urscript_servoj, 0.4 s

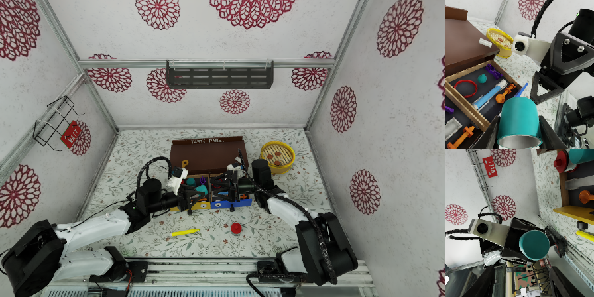R joints 20 78 35 21 -66 84, 243 -51 212, 5 99 -15, -23 -14 -96, 57. L joints -40 71 27 28 23 -27, 234 13 186, 40 -88 -26, -70 -48 53, 39. Camera -139 -87 894, 64 1 -77, 0 -100 -1
servoj([0.3406, 1.3633, 0.6054, 0.3687, -1.1546, 1.4679]) # right
rq_move(100) # right
servoj([-0.7025, 1.2470, 0.4629, 0.4868, 0.4072, -0.4650]) # left
rq_move(148) # left

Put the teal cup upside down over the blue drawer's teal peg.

servoj([0.3338, 1.3675, 0.5985, 0.3736, -1.1887, 1.4579]) # right
rq_move(98) # right
servoj([-0.7034, 1.2468, 0.4588, 0.5809, 0.4247, -0.4542]) # left
rq_move(178) # left
